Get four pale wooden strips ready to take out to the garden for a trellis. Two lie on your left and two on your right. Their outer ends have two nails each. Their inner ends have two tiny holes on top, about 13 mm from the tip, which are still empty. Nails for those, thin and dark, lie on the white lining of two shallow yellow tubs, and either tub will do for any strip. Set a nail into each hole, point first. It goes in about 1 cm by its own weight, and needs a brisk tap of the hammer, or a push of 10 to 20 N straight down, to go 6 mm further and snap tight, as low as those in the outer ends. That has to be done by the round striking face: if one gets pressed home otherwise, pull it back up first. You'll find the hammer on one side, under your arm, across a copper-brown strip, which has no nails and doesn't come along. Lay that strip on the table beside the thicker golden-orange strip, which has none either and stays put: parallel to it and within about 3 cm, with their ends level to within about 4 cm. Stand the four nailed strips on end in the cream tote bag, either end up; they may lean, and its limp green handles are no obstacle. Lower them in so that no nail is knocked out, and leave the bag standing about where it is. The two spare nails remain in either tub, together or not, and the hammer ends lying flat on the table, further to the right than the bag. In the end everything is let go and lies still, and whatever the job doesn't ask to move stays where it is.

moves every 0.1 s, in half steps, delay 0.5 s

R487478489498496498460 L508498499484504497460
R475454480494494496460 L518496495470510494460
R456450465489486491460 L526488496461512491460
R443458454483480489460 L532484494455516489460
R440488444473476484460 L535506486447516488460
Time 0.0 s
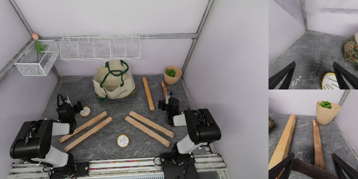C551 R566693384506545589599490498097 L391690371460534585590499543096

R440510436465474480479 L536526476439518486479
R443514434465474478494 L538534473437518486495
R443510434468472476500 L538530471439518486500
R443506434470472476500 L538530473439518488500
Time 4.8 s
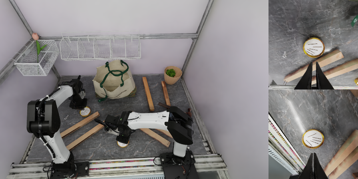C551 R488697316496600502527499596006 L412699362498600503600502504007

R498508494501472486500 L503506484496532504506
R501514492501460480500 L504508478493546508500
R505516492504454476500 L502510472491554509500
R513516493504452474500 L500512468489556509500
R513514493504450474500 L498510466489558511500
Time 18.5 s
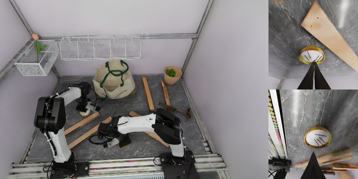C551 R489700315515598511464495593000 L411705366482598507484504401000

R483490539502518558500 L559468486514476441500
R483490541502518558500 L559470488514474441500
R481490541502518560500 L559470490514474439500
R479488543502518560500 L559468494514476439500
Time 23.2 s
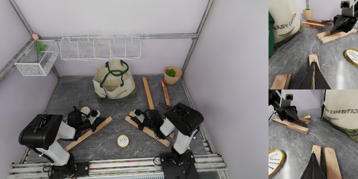C551 R499699349415536539541499591000 L454703346580536549553498415000

R483490519506500504500 L512488527508498499500
R479492519506500504500 L516492525508498499500
R479492519506500504500 L516494523506498498500
R483490517506500504500 L513490521508498499500
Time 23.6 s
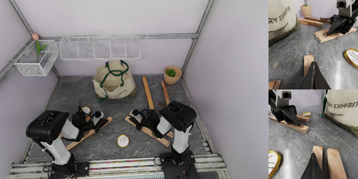C551 R496702351416539537541500591000 L458707346580538547552495415000

R487488515506502504500 L507490519506498498500
R489488511504502504500 L503490516506498500500
R491488509504500504500 L503490516
R491488509 L503490514
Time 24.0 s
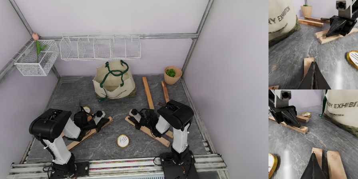C551 R494703352416538537540500591000 L460707347580537547552496415000

R493488510504500504500 L503490514
R493490510 L501490510
R496494506 L502494506
R498496502 L502496502
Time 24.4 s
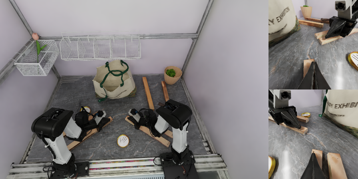C551 R493703353416538538541499591000 L461707348580537548553496415000

L500496502
L500496502
L500496502
hold
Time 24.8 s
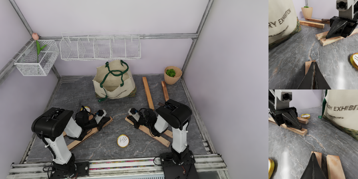C551 R493702354415536538541499591000 L461706350579536549553498415000

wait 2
R502502500 L500500500
R502504500 L500502500
R500508500 L500506500
R500514500 L500510500
R500518500 L500514502
R500518502 L500518500
R500510502 L502514500
R500508502 L502508500
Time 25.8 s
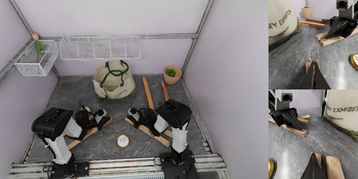C551 R492702354415535539541499591000 L461706350579536549553498415000

R502504500 L500508498
R502504500 L500508498
R502504500 L500508498
R502504500 L500506498
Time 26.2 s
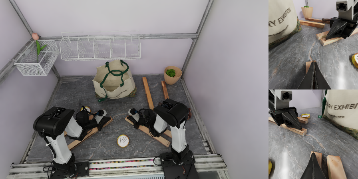C551 R492703354415536538541499591000 L461707350579536549553498415000

R500504500 L500504498
R500504498
hold
hold
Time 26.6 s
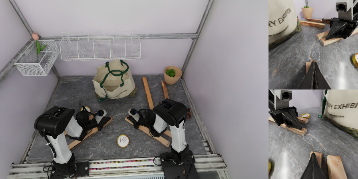C551 R492704354415535539541499591000 L461708350579536549553499415000

hold
R500502500500500500514 L500500498500500498514
R500502500500500500508 L500500498500500498508
R500502500500500500505 L500500498500500500505
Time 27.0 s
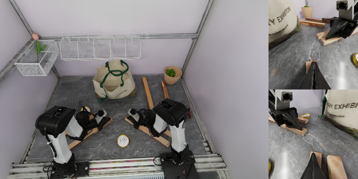C551 R492704354415535538541499591000 L461708350579536549553499415000

hold
hold
hold
hold
hold
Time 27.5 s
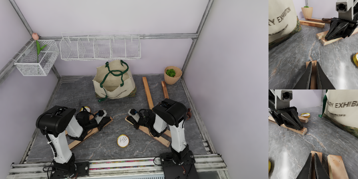C551 R492705354415536538540499591009 L461708350579535549553499415009

hold
R506496498 L492494493
R514492495 L487490491
R517472489498502498500 L480468493494496498506
R517450485494504496500 L476452498490490497506
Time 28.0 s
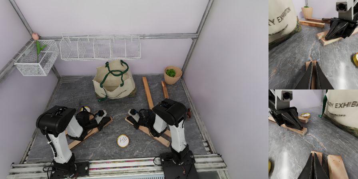C551 R492705354415536538540499591007 L461708350579535549553499415007

R506448476485510489500 L474460502478480494500
R500470470471518480500 L472484504467472492500
R499514458456522467500 L465516508453462491500
R503536460449528460500 L459526511447456490500
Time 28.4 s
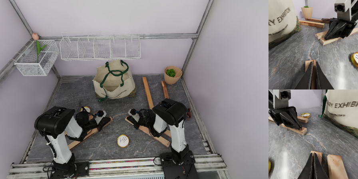C551 R493705354415536538541499591007 L460707349579536549553498415008

R511540465449534458500 L457518515451454491500
R514538465449536456500 L455512519453452491500
R516536465451536456500 L454512521455452491500
R518530467453536459500 L456512525455450491500
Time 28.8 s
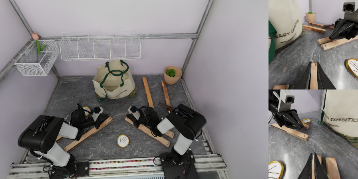C551 R492692351416536540543501590007 L458698350577534554559493420012

R521528463455536459500 L456506529457450491500
R521524461455536459500 L456502531457450491500
R521522459455534459500 L456504527457452491500
R521526459455534459500 L454506525457452491500
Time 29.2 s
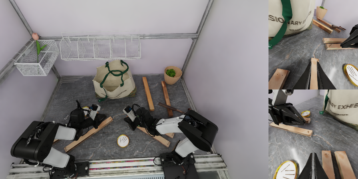C551 R488694345427557538553512584007 L453699350568543559572473436012

R525532456455534457500 L454508523457450491500
R527532454457532457500 L454506521459450491500
R525528452457532457500 L454504521458450493500
R525524454459532459500 L454502521458452493500
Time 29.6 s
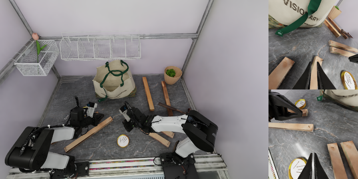C551 R486694341441574533566520573007 L449700353558553562581458460012

R525522452459530459500 L452504521458452493500
R526520450457530459500 L453506519458452493500
R524520446457528459500 L453514515456452493500
R524518444455528459500 L453520511454452493500
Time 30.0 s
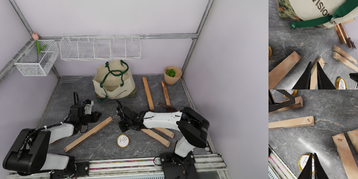C551 R484696336457587523578523558007 L445700355548563561585448487012

R528516446461522461500 L453522509454452493500
R529514452466520466500 L453520509454452493500
R531510456472516470500 L455518509454452493500
R527508458474514472500 L455518509454452493500
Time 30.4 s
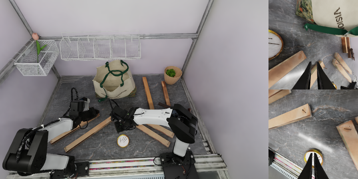C551 R482699331473596511588520543007 L440698358539571558582444514012

R525506460476512472500 L456520505454452495500
R521506461476512472500 L454522503452452495500
R523508462476512472500 L454522501452454495500
R525508462474512472500 L454522501452454493500
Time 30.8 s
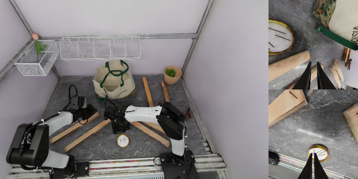C551 R481701326486599496594515529007 L436699360532580551573445541012

R527512464478510474500 L456522499452454493500
R526514466480508477500 L458522495450454493500
R526516468482508477500 L460522493450454494500
R524518472483506479500 L461524491450454494500
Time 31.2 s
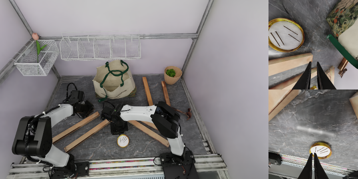C551 R480702323492599487597511521007 L432700364527587541559452565012

R522510475487504481500 L459524489450456494500
R525504480491502483500 L459526487448456492500
R523496482493500485500 L461524487448456492500
R523494484495500488500 L465524484450458493500
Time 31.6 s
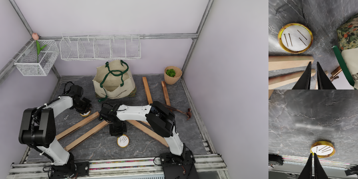C551 R480705320497598479599506515007 L427701367525592529540463584012

R525494484495498488500 L475520478458468495500
R525496484495498486500 L484522475466476496500
R523496486495498488500 L488524475470482496500
R519496489497498490500 L489526479474486496500
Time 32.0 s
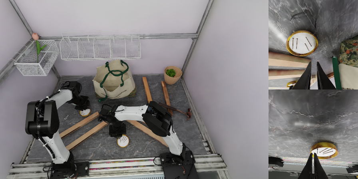C551 R480707319499597475599504512007 L422702370525595517520478595012

R515500493498500494500 L487528483476486498500
R508502497 L487528483476486498500
R504502500 L489520483480490499500
L489516483484492499500
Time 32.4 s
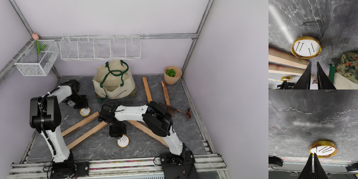C551 R481707318501597474599503512007 L419704371526596508506490599012

L491512483486496499500
L493510483486496501500
L493510483486498501500
L493510483486498501500
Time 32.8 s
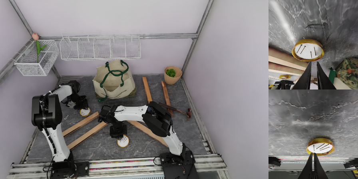C551 R483706317504596472599499512007 L418707371527596503500497600012

L493510483488498501500
L493508485492498501500
L495504492
L498502496
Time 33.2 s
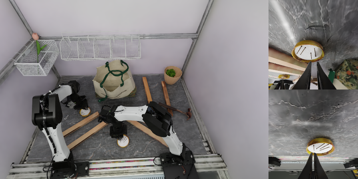C551 R483706317504596472599499512007 L418707371528596502498498600012

hold
hold
hold
R498504500 L498506500
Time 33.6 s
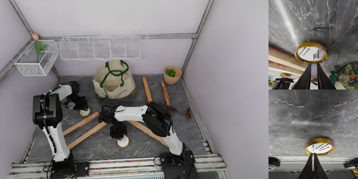C551 R483707317505596472599499512007 L417708370529596498497503600012

R496510500 L498512500
R496516498 L498516500
R494514498 L498518500
R496518498 L498522500
R496520498 L498522500
R500520496 L498518502
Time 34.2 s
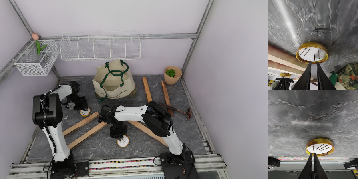C551 R483707317504596472599499512007 L417708369528596498497503600012

R500516496 L498514502
R500512496 L498510502
R498508496 L498510502
R500508496 L498508500
